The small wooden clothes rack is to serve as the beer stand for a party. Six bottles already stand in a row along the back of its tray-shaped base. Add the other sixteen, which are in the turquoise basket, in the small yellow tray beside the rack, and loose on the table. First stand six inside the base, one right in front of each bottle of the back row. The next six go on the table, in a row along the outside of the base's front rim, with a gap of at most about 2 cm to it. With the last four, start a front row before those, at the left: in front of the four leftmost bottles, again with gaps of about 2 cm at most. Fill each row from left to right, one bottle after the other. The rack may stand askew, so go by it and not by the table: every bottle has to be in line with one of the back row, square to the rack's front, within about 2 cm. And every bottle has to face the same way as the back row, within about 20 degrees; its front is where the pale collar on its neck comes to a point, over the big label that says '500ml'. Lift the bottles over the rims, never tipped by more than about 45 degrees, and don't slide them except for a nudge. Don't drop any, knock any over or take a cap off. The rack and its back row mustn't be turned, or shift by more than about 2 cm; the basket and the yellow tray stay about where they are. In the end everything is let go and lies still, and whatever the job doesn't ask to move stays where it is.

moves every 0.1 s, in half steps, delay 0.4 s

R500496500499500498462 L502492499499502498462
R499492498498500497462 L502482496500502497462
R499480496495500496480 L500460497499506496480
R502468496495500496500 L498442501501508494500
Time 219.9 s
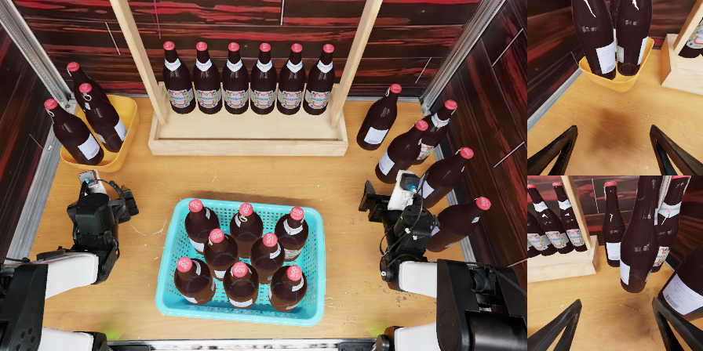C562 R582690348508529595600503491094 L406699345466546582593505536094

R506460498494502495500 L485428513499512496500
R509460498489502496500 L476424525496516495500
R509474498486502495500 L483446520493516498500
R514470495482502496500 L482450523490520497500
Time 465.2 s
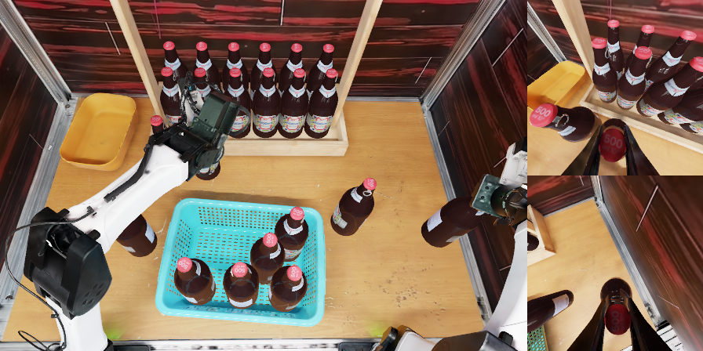C562 R617656325522583551592499462029 L463663376471555578594499535028

L500508497
L500508497
L500506497
R495498506498502501490 L500508497498500501528
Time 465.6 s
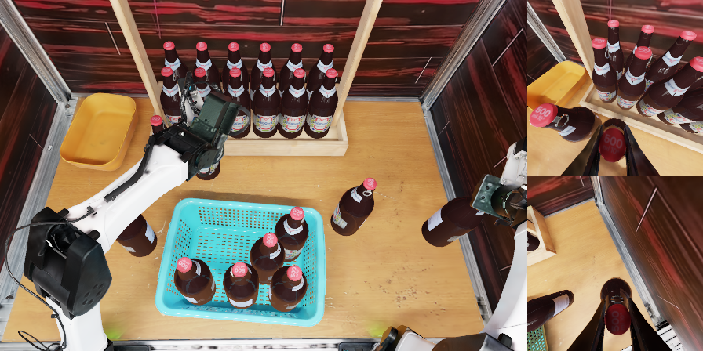C562 R617656325523583552592499462029 L463663376471555578594499535028

R490492510498506501490 L500508497498500501528
R479486523500514500490 L502506499500500500525
R472482533500522500490 L499482506508498497500
R465488543500528500490 L502448503514498495500
R466496548498534501490 L504434499515498497500
R470508547496536501490 L509412486515498497500
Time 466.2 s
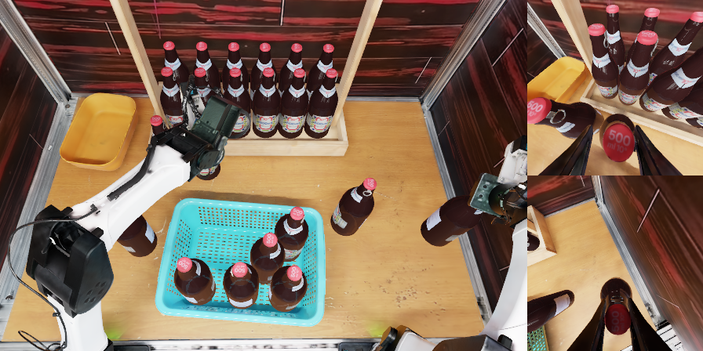C562 R616655325523583551592498462029 L463667375471559576594502534055

R476516542494540499490 L508390474515498497500
R483516537492540496490 L512376466515502497500
R487514532492540493490 L507368460516504495500
R491510532494540492490 L504382465518514497500
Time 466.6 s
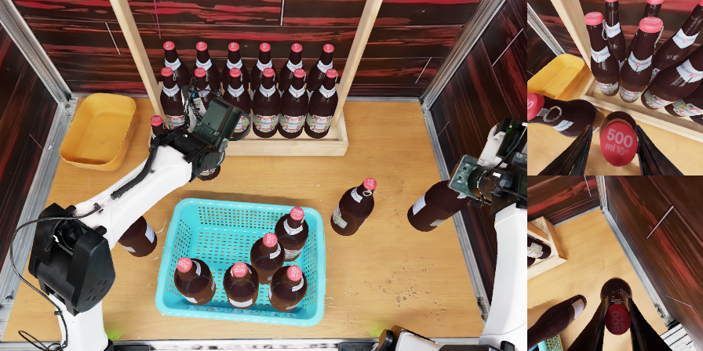C562 R605651333526581552590499456029 L463669374470561574594504534056

R494510529494538489490 L505398469516522498500
R496510525494536489490 L520416473514536499500
R498514521493534488490 L541428475514546499500
R499516518492534489490 L563436478516554498500
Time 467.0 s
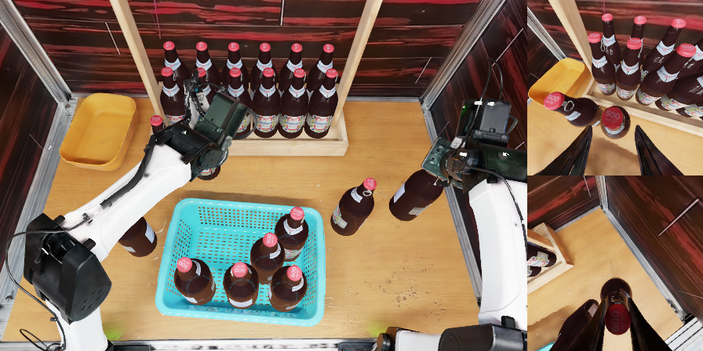C562 R597653341530583548585500447029 L467659369473560576595503531056

R499516516492532489490 L577436480519558496500
R499516516492530489490 L584436483520560493500
R501516514492526489490 L587434483521560492500
R504516512492524489490 L590432483521560492500
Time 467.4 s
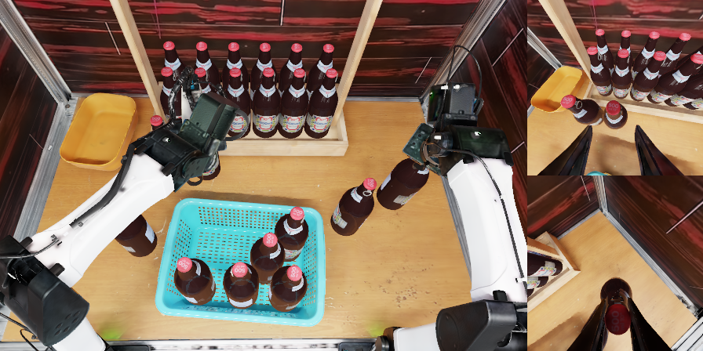C562 R591653347534582546579501439029 L469652364485558580599503516056

R506516511492524489490 L593432481523560491500
R507516510492522489490 L595432480522560489500
R508516507490522487490 L593434478522560489500
R509516506490520487490 L592432477522560486500
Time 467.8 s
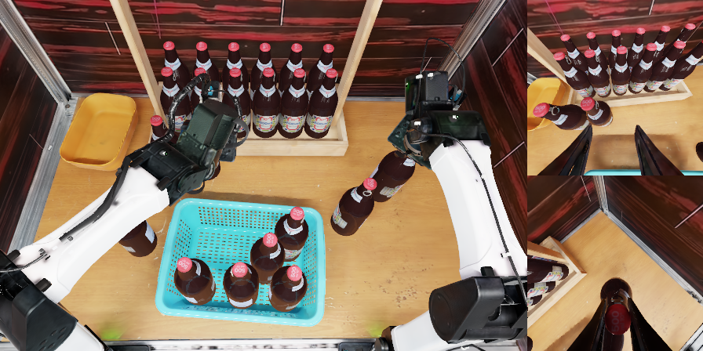C562 R585654353535583544575504434029 L480650361507558581599503489056

R512516503490518487490 L591432475522560486500
R516518498490516487490 L589436476522558486500
R519516496490516487490 L588438477522556486500
R521516492491514484490 L586440481520552487500
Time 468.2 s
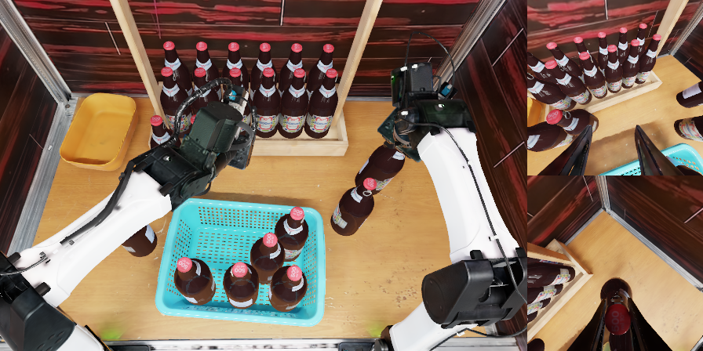C562 R581654357534583543572506431029 L491649358527556578594502466056

R526514491490514483490 L584442485519550486500
R527514490490512483490 L579440486519546486500
R529514489490512483490 L574440485519544486500
R530512487490512483490 L569438486519542486500
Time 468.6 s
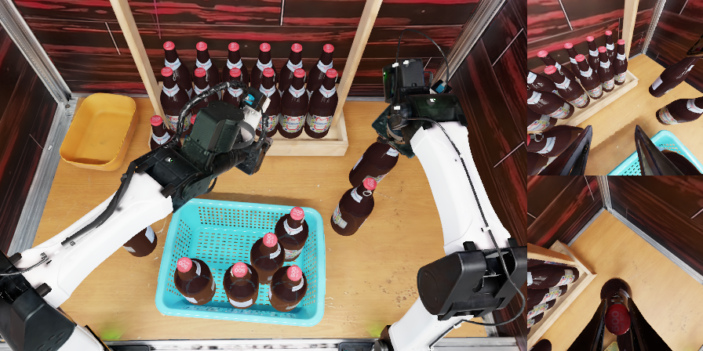C562 R579655359534584543570508429029 L503647353550553568581500441056

R530512487490512483490 L568438487519540486500
R529512489490510483490 L560442488519536486500
R526506488492508486490 L555446487518532487500
R520500490496506488490 L542448489518526487500
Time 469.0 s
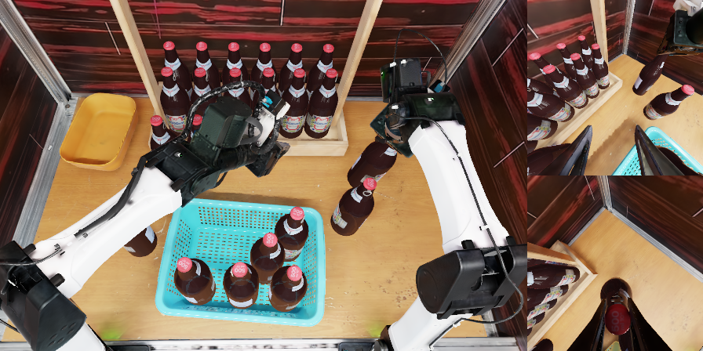C562 R578655359534584543569509429029 L513646351564552557568498426056

R515494494498504491490 L538448491518522487500
R510494497501502494490 L534448492516520488500
R506496498 L534446495518518487500
R503498498 L534446495516518488500
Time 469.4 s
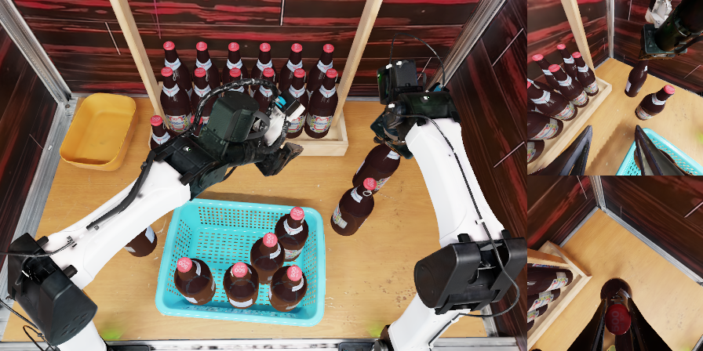C562 R580657359538584538568503426029 L519645349572549549557497418056

L532450493516518488500
L532450496516518488500
L526454495514516489500
L522456496516512491500
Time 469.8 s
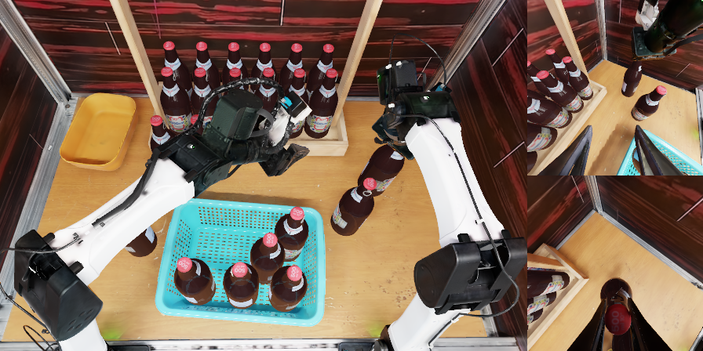C562 R581657358542583537566500425029 L522644348576548544551497414056

L518456497514510492500
L516456498514508492500
L514456499513508490500
L514458499513506490500
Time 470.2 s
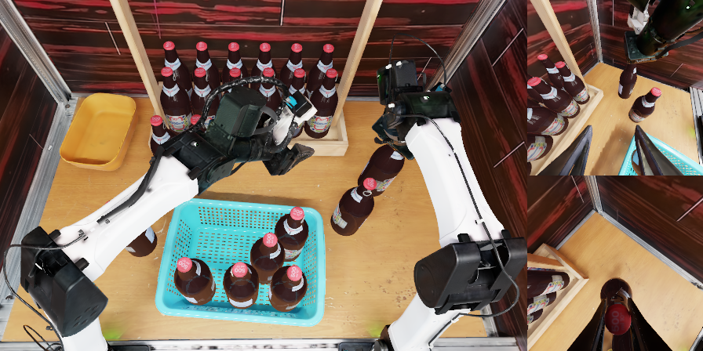C562 R582657358542583537566500425029 L525644347579546540546497411056

L512464499511506492500
L508472501510504493500
L504480502506502495500
L501488502
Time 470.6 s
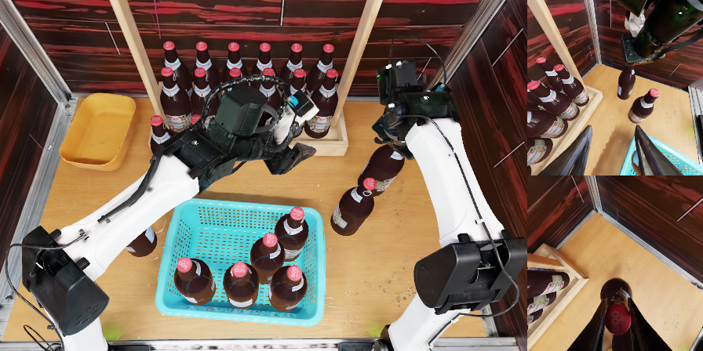C562 R582657358542583537566500425029 L526643347580546539544498410056

L500494503
hold
R500496500
R500496500
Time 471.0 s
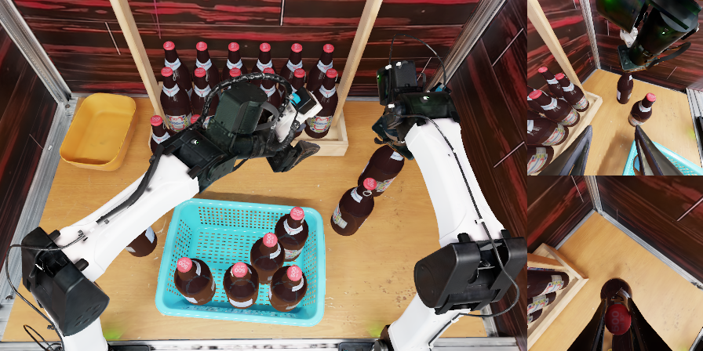C562 R582657358542583537566500425029 L527639347583542538542500409056

hold
hold
hold
hold
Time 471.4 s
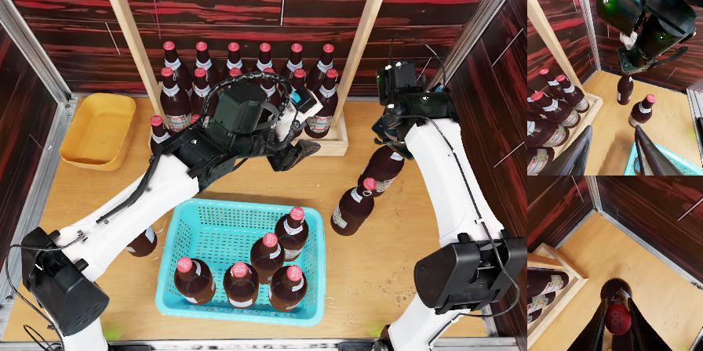C562 R582657358542583537567500425029 L527638347583541538542501409056

hold
R497508500
R496516495
R496524495
R498528497
R498520501
R496518505
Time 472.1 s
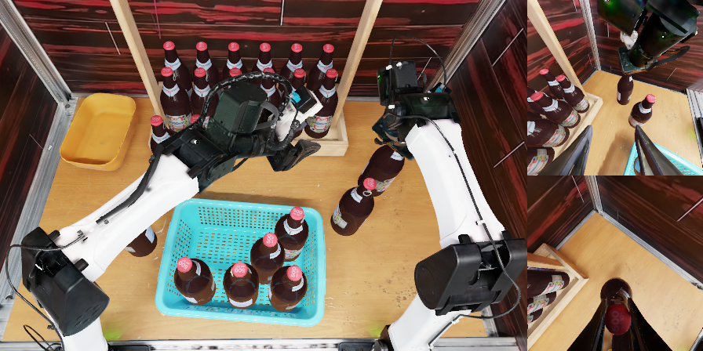C562 R582657358542583538567500425029 L527638347583541538542501409056

R498514507
R498512507
R498514504
R497514502
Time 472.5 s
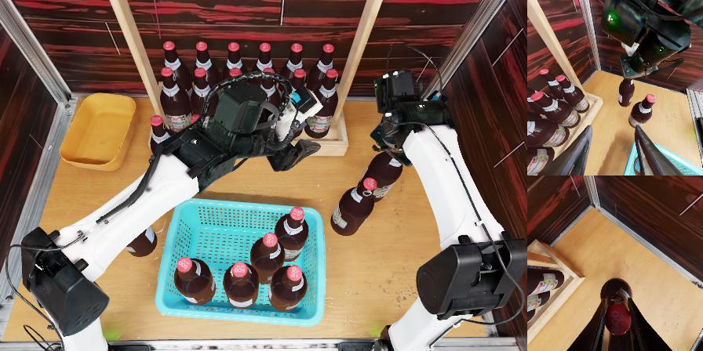C562 R582661356542583536567499425029 L527638347583541538542501409056

R497514502
R497512502
R497512502
R498512504
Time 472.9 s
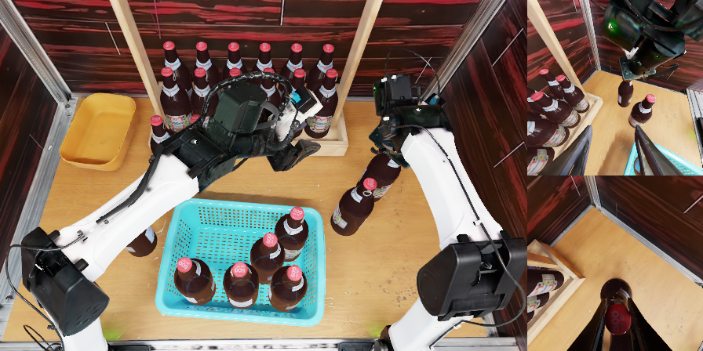C562 R582663357542583537567500425029 L527638347583541538542501409056

R496512505
R496512505
R498512504
R496512505
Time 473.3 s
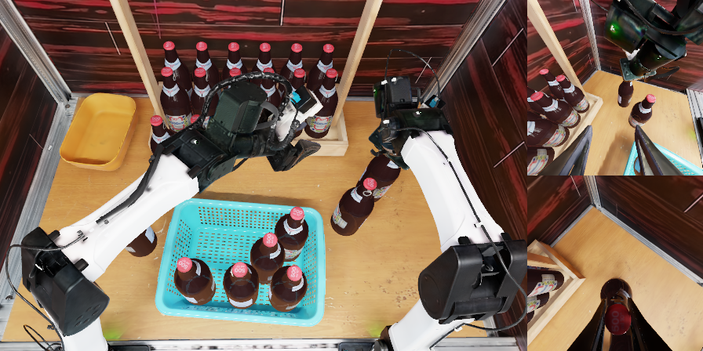C562 R582664357542583538567501425029 L527638347583541538542501409056

R496512505
R498512504
R498512504
R497512502
R497512502
R497512502497500500529 L509502496502504499500
R498512501498502501529 L518506491503508498500
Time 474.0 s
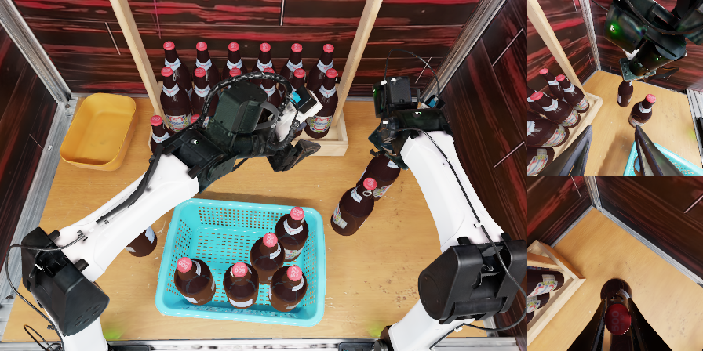C562 R582664357542582538567501425029 L527638347583541538542501409056

R498512501498502501525 L534516485504516495500
R494524482485498503500 L551524478504524492500
R489514468480494503500 L565534470504532489500
R484500462480492503500 L569540466504536489500
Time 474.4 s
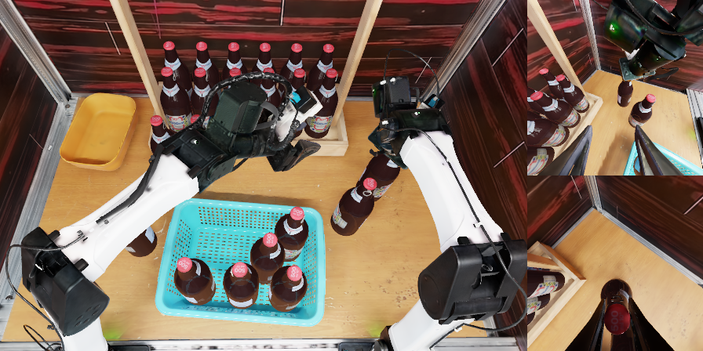C562 R582663358543580541566502425043 L527638347583541538542500409056

R475474456481492501500 L565540464504538489500
R469452451484492502500 L563538464504536489500
R465444446484492505500 L558534464504534489500
R469448441481492504500 L557526466506534488500
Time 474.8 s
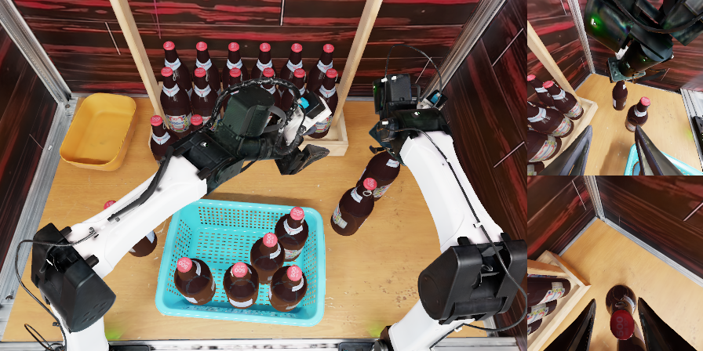C562 R582661360545578543565504424056 L533640344587538532534500406056

R481466444474486509500 L552520469506532488500
R489482448467480512500 L549514472506530488500
R499488448464472512500 L544508472506528488500
R505488446463464510500 L543506474506526488500
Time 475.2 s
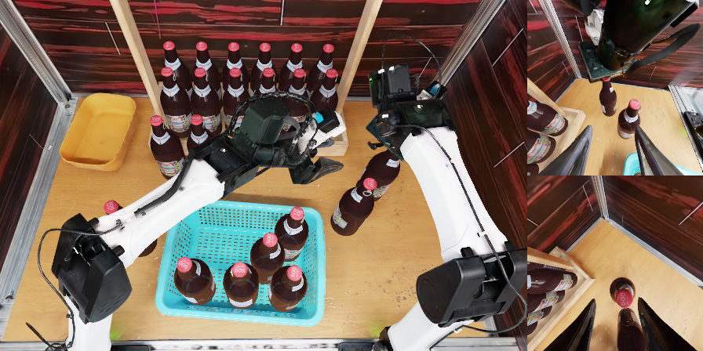C562 R577652358542578545568505427056 L542646340592534518520499402056

R504492432466454505500 L538506474504524489500
R495488416471446501500 L535508477503522490500
R484484400479442498500 L529508479504520492500
R476480393486440495500 L526508481504518492500
